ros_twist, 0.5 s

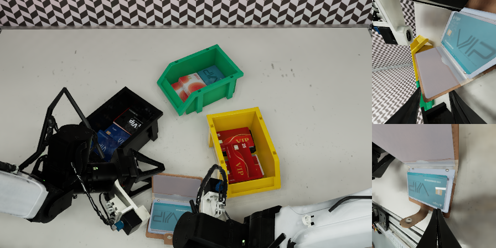R 102 -6 16, 38 43 -82, 3 -89 -46, 0. L 219 64 58, 26 -87 -41, -16 38 -91, 50. Camera -122 -3 715, 58 0 -81, 0 -100 0

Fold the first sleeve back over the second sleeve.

right_twist: {linear: {x: 0.001, y: -0.001, z: 0.000}, angular: {x: 0.00, y: 0.00, z: 0.00}}
right_gripper: {position: 0.000}
left_twist: {linear: {x: -0.004, y: 0.000, z: 0.002}, angular: {x: -0.01, y: 0.01, z: -0.02}}
left_gripper: {position: 0.050}
